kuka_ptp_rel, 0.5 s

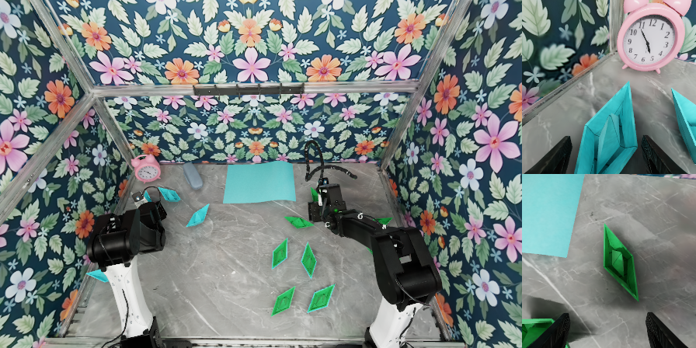R joints 15 105 60 -2 6 6, 458 -208 78, 67 6 -74, 10 -99 1, 68. L joints 12 128 52 55 -21 -9, 488 476 33, 77 54 -34, 58 -81 0, 66. Camera -85 -24 910, 65 4 -76, 2 -100 -3

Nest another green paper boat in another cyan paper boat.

R: PTP_REL {A1 -2.49, A2 5.76, A3 0.62, A4 11.53, A5 -2.57, A6 -2.41}
R: GRIP(69.2)
L: GRIP(65.6)
